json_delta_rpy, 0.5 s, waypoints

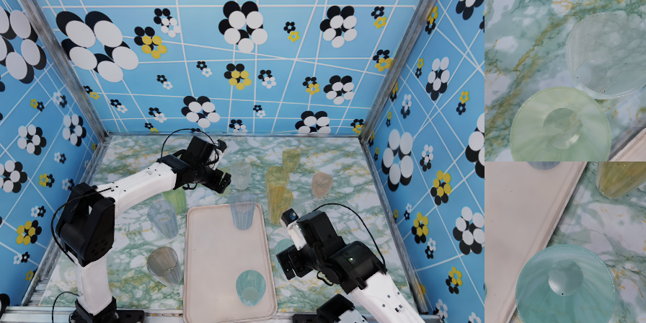R 159 -206 160, 43 27 -86, 53 -85 0, 92. L 428 27 132, 52 -33 -79, -54 -84 0, 93. Camera -132 -79 889, 64 2 -77, 2 -100 -1

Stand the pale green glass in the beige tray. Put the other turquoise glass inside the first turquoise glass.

{"right": {"position": {"x": 17.1, "y": 9.6, "z": -33.5}, "rotation": {"roll": -0.2, "pitch": 0.1, "yaw": 0.0}}, "left": {"position": {"x": 18.9, "y": -6.4, "z": -29.2}, "rotation": {"roll": 0.5, "pitch": 0.6, "yaw": 0.1}, "grip": 1.00}}
